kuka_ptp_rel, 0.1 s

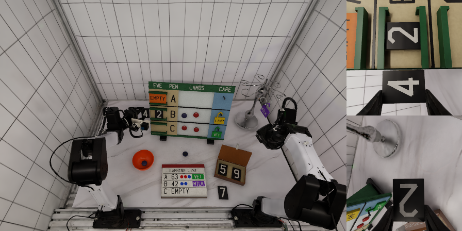R joints -16 75 62 -47 -8 47, 316 -371 174, 49 0 -87, -76 -49 -43, 43. L joints 4 100 53 27 40 94, 472 229 177, 75 -60 -27, -32 3 -95, 59. Camera -142 57 885, 65 0 -76, 0 -100 -1

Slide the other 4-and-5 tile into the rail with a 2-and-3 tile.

R: GRIP(32.7)
L: PTP_REL {A1 -1.18, A2 -0.10, A3 -0.19, A4 0.49, A5 -1.20, A6 -0.46}
L: GRIP(48.2)
